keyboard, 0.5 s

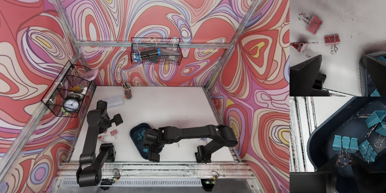R 48 797 243, -34 94 3, 13 1 99, 17. L -212 738 354, 10 97 23, 90 -19 40, 70. Camera 883, 1 76 64, 100 -1 0

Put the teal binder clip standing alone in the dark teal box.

R> f29 s1 x17 L> x1
